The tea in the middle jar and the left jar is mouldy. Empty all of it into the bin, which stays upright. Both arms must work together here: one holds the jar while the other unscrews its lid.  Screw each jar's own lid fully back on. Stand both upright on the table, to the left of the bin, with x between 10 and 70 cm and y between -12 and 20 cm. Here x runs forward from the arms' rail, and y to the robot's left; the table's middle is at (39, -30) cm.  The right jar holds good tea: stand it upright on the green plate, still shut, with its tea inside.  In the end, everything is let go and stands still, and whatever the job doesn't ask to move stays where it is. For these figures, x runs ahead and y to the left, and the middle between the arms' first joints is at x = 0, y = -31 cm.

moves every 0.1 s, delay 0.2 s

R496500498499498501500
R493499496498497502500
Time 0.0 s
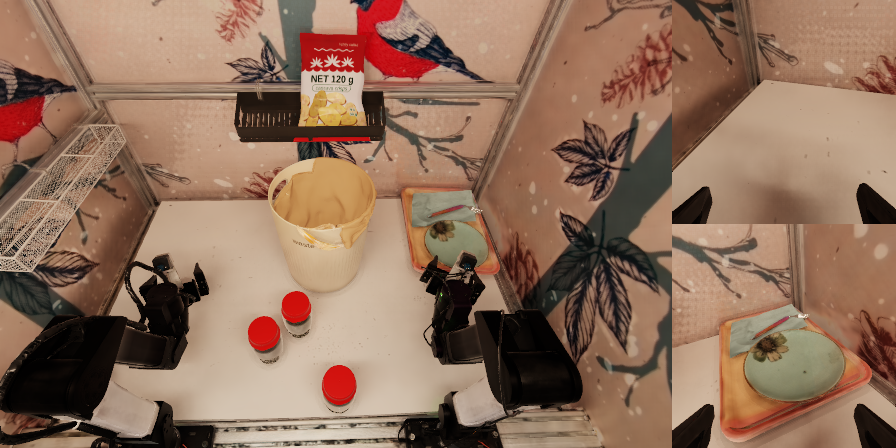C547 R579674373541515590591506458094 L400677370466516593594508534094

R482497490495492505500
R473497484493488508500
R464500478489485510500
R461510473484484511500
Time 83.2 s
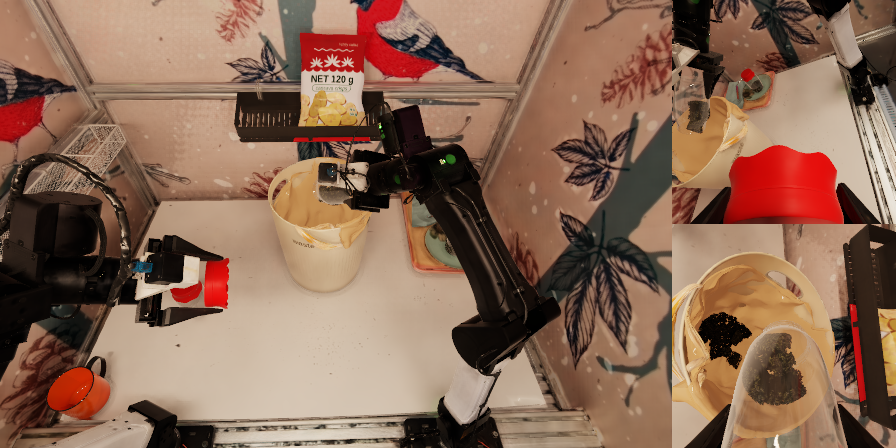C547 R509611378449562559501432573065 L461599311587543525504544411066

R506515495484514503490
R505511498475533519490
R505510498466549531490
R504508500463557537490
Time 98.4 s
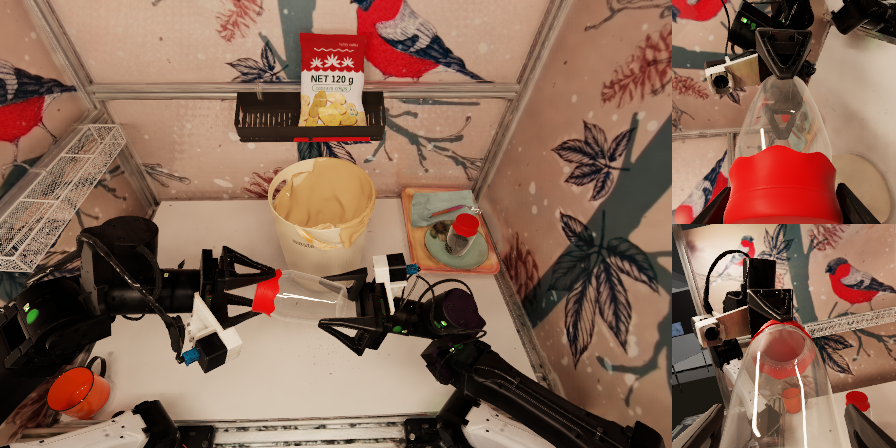C547 R498613312404473509503520598081 L478606312592535517469593479066

hold
R512502498502500500512
R525504496502500500512
R534508495501499500507 L498503501499498501490
R537509490499497500500 L495506502498497503490
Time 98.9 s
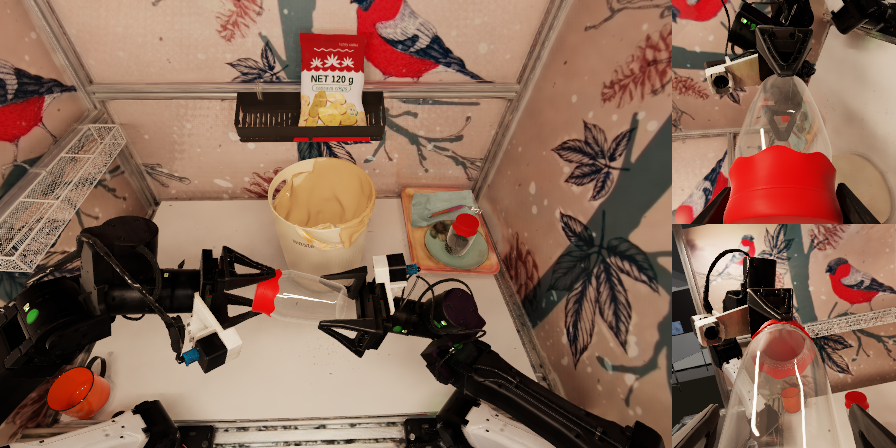C547 R500613313404473509504519598090 L478606312592535517469593479066

R534511488497494499500 L488515503497493508490
R533512487497493499500 L481524505496489513490
R520511487496492499500 L473531506495485517490
R509507485497491499500 L466535506496483520490
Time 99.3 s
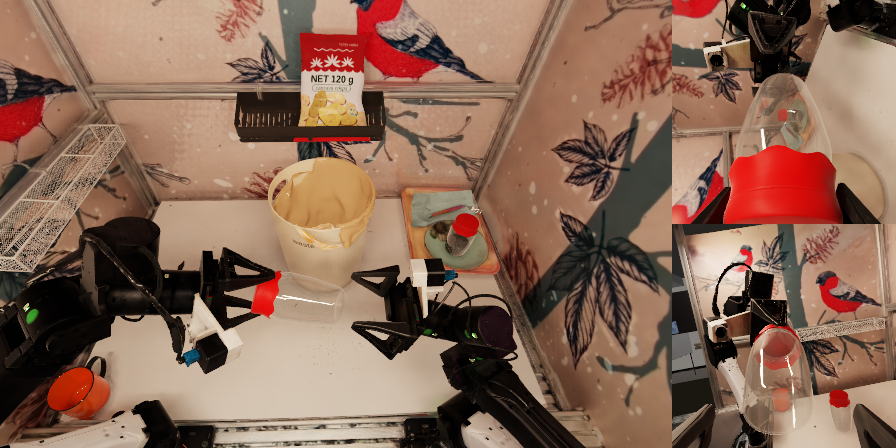C547 R513614314406470513509516598093 L477608312591538519466591476066

R500503485498491499500 L462538506496482522490
R500505492498495498500 L460540506495483523490
R499507497496497498500 L468531506496487518490
R499508500495498498500 L467532506496488519490
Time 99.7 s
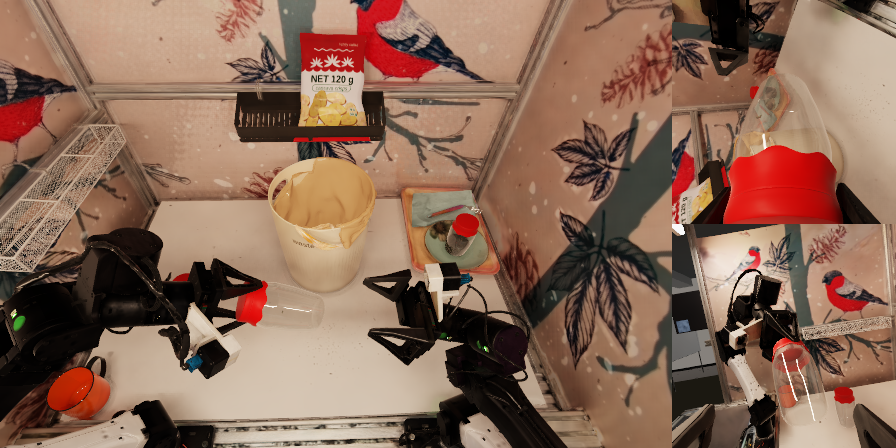C547 R517614311405469509504515599093 L469617313579554528455583466066

R499507501496499499500 L464534506496488520490
R499505501497499499500 L468529505497490517490
R500503501 L467533505496490519490
L465538505495490521490
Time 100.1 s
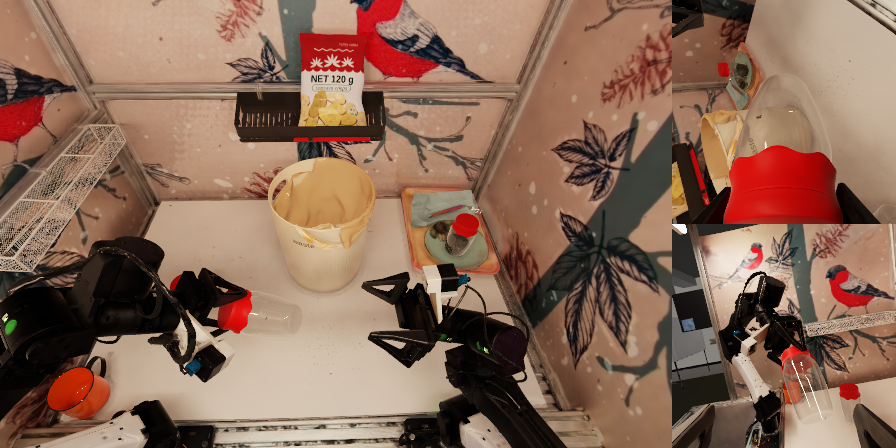C547 R516615310405471507502517599093 L461625313567566533448574458066

L468535505495492519490
L466537506495492521490
L465539506494492522490
L469536505494494520490
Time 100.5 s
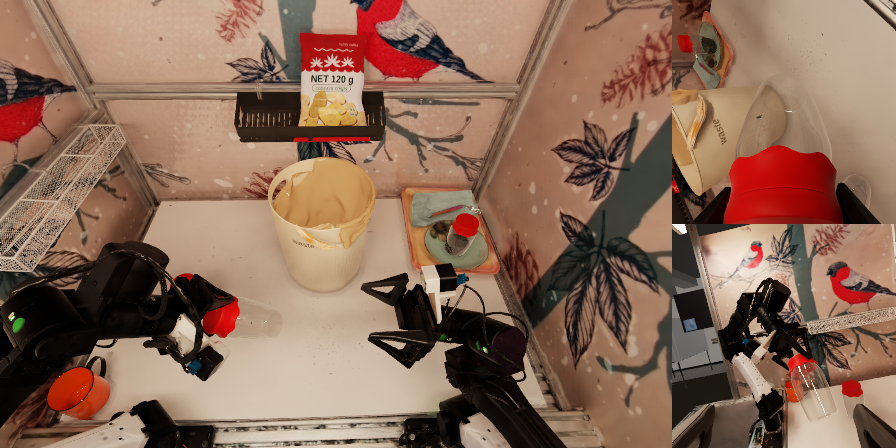C547 R516616310404472507501519598093 L453632315553577536442564450066

L467538506493494521490
L465538507492494522490
L470534505493496520490
L469536505492496522490
